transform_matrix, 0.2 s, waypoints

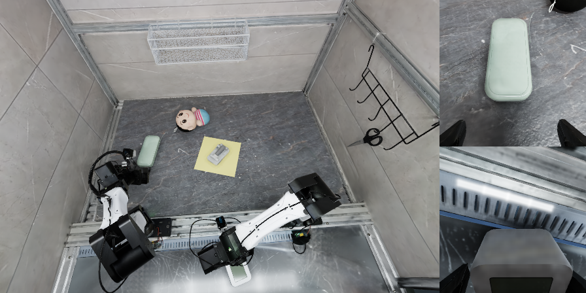R -114 -21 36, 0 0 -100, 27 -96 0, 91. L 244 354 68, 75 -13 -65, -17 -99 1, 91. Camera -184 19 871, 54 -3 -84, -7 -100 0
right matrix: 0.962 0.275 -0.001 -0.114 0.275 -0.962 -0.003 -0.021 -0.002 0.002 -1.000 0.036; gripper: 0.091
left matrix: 0.644 -0.168 0.746 0.244 -0.105 -0.986 -0.131 0.354 0.758 0.006 -0.653 0.068; gripper: 0.091

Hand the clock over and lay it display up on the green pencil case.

right matrix: 0.962 0.272 0.003 -0.109 0.272 -0.962 -0.013 -0.025 -0.001 0.013 -1.000 0.025
left matrix: 0.644 -0.168 0.746 0.243 -0.105 -0.986 -0.131 0.354 0.758 0.006 -0.653 0.068
